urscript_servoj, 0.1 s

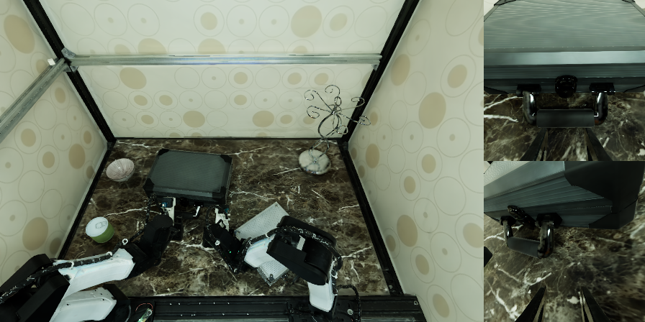R joints 63 108 42 32 25 48, 271 52 38, 71 46 -53, 21 -86 -46, 35. L joints -39 72 17 21 -25 -15, 294 171 78, 85 -12 -51, -15 -99 -1, 39. Camera -120 -54 892, 64 -1 -77, -1 -100 1
servoj([1.0967, 1.8907, 0.7327, 0.5516, 0.4276, 0.8429]) # right
rq_move(161) # right
servoj([-0.6889, 1.2514, 0.2890, 0.3624, -0.4310, -0.2662]) # left
rq_move(152) # left

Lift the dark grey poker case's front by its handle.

servoj([1.1003, 1.9022, 0.7513, 0.6299, 0.4277, 0.8491]) # right
rq_move(162) # right
rq_move(153) # left
